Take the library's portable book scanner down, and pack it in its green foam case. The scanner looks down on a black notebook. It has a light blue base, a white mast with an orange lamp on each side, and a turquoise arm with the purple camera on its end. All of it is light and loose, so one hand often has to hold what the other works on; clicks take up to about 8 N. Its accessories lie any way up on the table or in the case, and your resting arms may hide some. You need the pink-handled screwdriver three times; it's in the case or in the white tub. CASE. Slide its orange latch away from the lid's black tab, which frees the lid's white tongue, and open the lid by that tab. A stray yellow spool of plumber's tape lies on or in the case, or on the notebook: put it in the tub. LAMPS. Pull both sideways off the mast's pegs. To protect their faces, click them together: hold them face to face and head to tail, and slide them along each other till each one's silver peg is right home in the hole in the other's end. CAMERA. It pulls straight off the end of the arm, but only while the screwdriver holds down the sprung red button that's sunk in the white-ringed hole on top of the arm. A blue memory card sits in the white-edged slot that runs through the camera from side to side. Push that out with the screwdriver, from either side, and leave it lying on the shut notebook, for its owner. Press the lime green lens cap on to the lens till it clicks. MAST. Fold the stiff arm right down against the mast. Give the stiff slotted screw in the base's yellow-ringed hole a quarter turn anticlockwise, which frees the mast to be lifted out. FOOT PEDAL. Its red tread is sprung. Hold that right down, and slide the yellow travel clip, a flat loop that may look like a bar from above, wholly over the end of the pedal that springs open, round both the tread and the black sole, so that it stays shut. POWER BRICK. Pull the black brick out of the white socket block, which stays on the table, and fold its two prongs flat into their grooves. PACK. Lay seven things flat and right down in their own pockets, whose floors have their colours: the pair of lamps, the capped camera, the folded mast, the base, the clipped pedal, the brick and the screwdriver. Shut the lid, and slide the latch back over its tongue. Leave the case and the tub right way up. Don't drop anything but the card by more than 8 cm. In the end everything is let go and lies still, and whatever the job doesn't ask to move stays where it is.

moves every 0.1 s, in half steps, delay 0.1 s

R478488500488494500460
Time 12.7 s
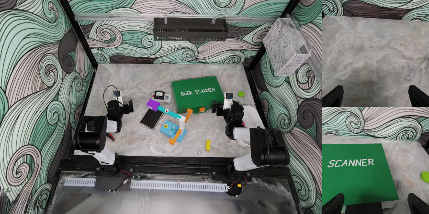C560 R586711387498531595600496504093 L440721395507543590600493495092

R456478502478488502460
R439474501470484502460
R430478497468484502470
R436518482459484499460
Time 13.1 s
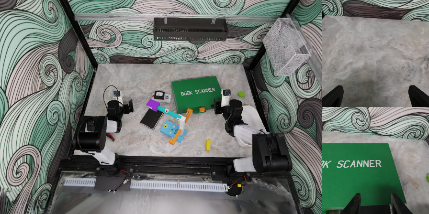C560 R580707388492539592599496510037 L440721395507543590600493495092

R444546470455486498472
R460544471463492499490
R469534477473494499500
R475528484480496500500
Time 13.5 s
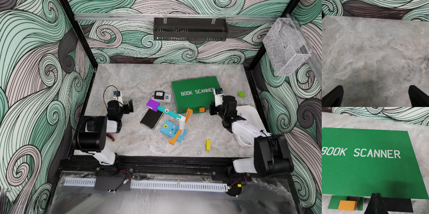C560 R572712385485555582598498519000 L440721395507543590600493495092

R480524490486498499500
R481516495490498500500
R484508499492498500500
R486504501
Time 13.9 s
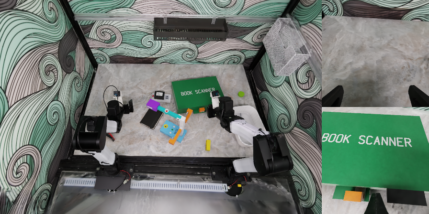C560 R569717382484563576598499521000 L440721395507543590600493495092

R484502503496498501500
R484504503496498501500
R486504503
R487496505
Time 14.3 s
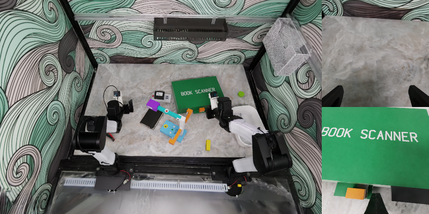C560 R568719381483566574597500522000 L440721395507543590600493495092

R489490506
R491490508
R493490507
R493490507
R495490507
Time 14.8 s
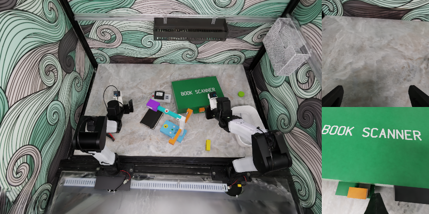C560 R567720381483566573597500523000 L440721395507543590600493495092

R497492507
hold
hold
hold
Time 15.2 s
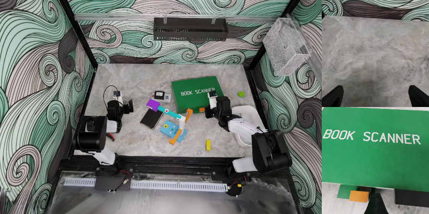C560 R566718382483565574597500522000 L440721395507543590600493495092

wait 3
R500518500498500498500
R500536498
R500542498
R498538498
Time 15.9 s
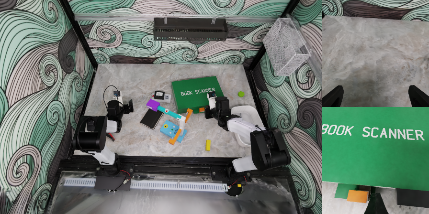C560 R566722381483567572597500522000 L440721395507543590600493495092

R491524498
R483510497
R475502497
R477502494
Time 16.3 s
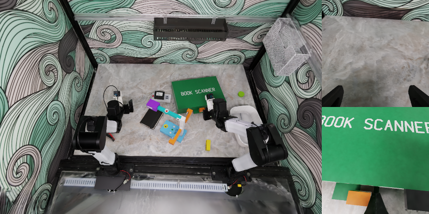C560 R564725381484567572597499523000 L440721395507543590600493495092

R477504494
R483504495
R483504495
R483504495
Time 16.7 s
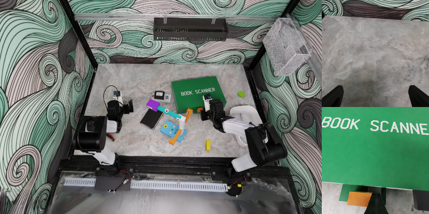C560 R561725381485567573598498522000 L440721395507543590600493495092

R479504494
R477504494
R480502493
R485502497
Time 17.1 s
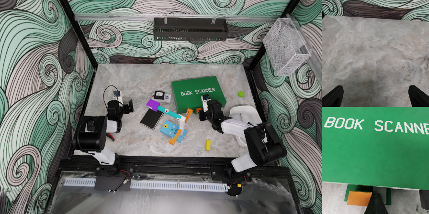C560 R559725380485567573598498521000 L440721395507543590600493495092

R491500498
R494502499
R492502500
R491502498
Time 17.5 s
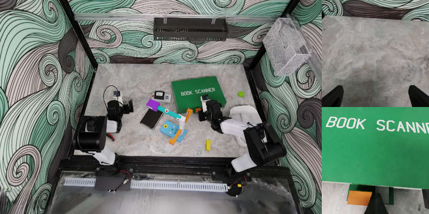C560 R558726380486567573598498521000 L440721395507543590600493495092

R494500499
R496500499
R496500499
R496500499
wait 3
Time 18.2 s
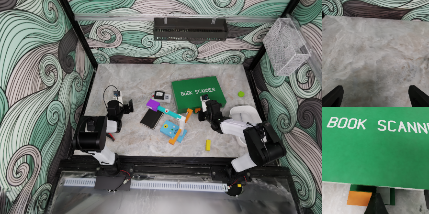C560 R558726380485566573598499521000 L440721395507543590600493495092

hold
hold
hold
hold
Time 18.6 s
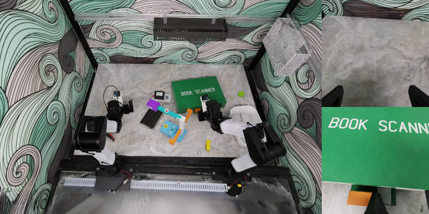C560 R558726380484566573598499522000 L440721395507543590600493495092

R510474488
R520446478500500502500
R499406472507504505500
R476380472511508504500
R465372478513516504500
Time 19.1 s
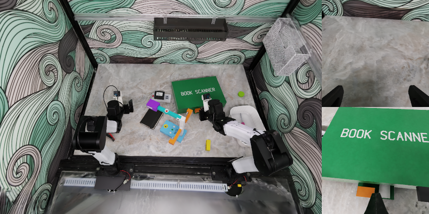C560 R556716378480562576597502524000 L440721395507543590600493495092

R473368487513524502500
R506366491516534501500
R531364490518538499500
R575374490522540498500
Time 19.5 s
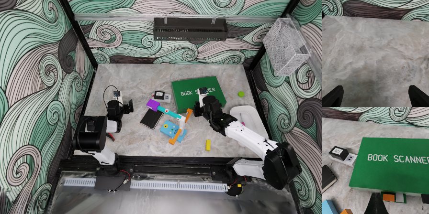C560 R545695376478553582597505522000 L440721395507543590600493495092

R610384492526542499500
R627442495524536496500
R626494499519530494500
R614540499512522490500
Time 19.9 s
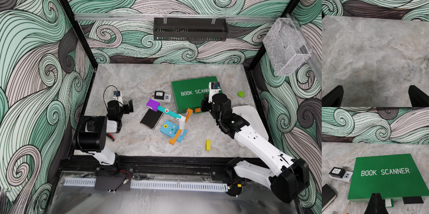C560 R556679374488540591599508509000 L440721395507543590600493495092

R571536501508512490500
R548526505511506492500
R538524509517502495500
R547544510515502495500
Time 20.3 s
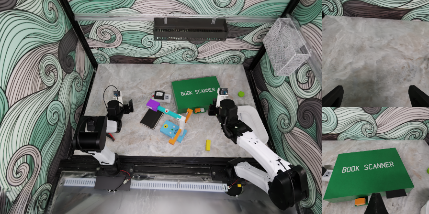C560 R567689374495540592600505503000 L440721395507543590600493495092

R542532508513504495500
R535528512515502495500
R529532515515502495500
R535554514513502495500
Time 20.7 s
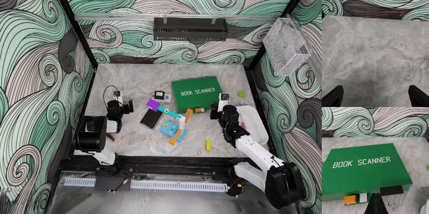C560 R572699374495537593600504503000 L440721395507543590600493495092

R533536512511504496500
R527530513515502495500
R522524518520502496500
R526544518515502495500
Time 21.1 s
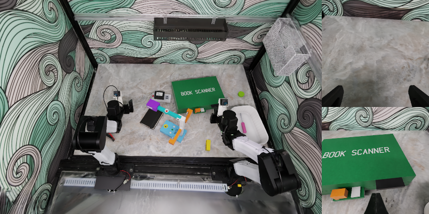C560 R574711374495538592600503504000 L440721395507543590600493495092

R525532516513504495500
R522510518520504496500
R520496521524504496500
R521504516520504496500
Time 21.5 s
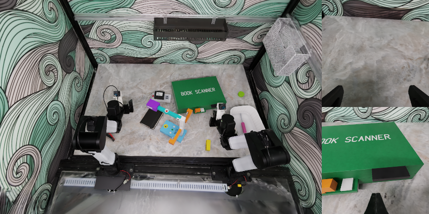C560 R576723375494539592600503505000 L440721395507543590600493495092

R523504514515504495500
R521494514516504497500
R521490514515506495500
R520496510511506496500
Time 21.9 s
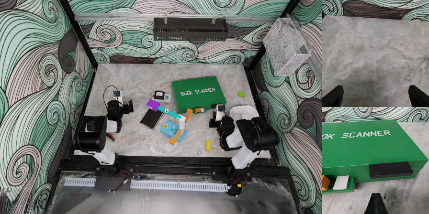C560 R576727376493535593600503506000 L440721395507543590600493495092

R520500507509506494500
R521502506507506495500
R523506506505506495500
R523504506505506495500
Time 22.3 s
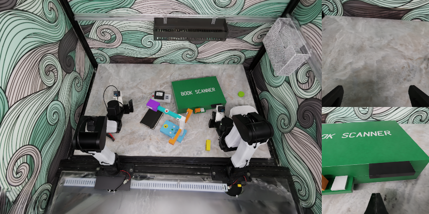C560 R577728376493533594600503507000 L440721395507543590600493495092

R521500504505506495500
R519494505505506495500
R519492503503508495500
R519496503501508494500
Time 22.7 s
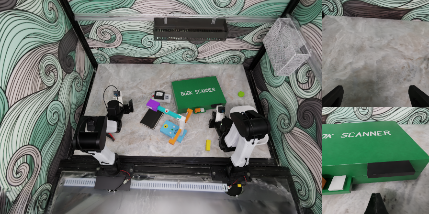C560 R577729377492531595600503507000 L440721395507543590600493495092

R518500501499508494500
R516500501499506496500
R516500501499506496500
R512498500
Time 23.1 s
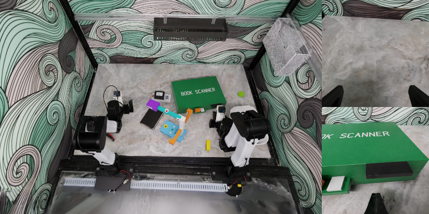C560 R578729377494531595600502506000 L440721395507543590600493495092

R506500501
hold
hold
hold
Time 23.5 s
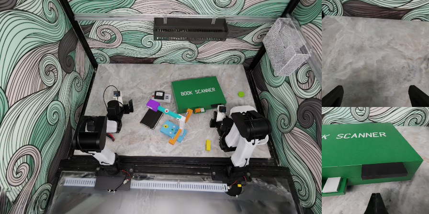C560 R579728377496531595600501504000 L440721395507543590600493495092

hold
hold
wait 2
R498498513
R497498525
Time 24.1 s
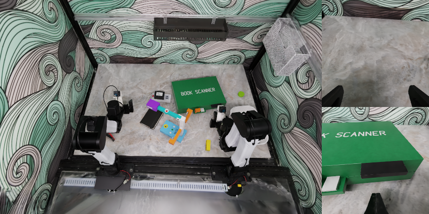C560 R579729377496532595600500504000 L440721395507543590600493495092

R496498535
R497502539
R497504527
R497506517496500499500
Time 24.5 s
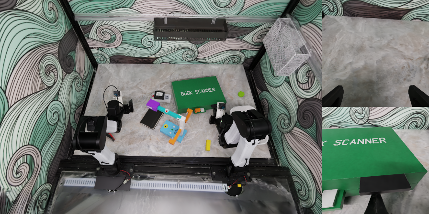C560 R579727382496530595600501504000 L440721395507543590600493495092

R498484509494500499500
R497462505
R497436507496500499500
R497418515498500500500
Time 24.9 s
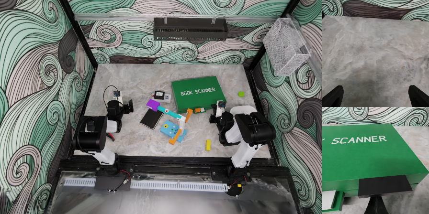C560 R579726382496535594600500504000 L440721395507543590600493495092

R495408527
R492404536500500500500
R488408543
R485404550500498502500
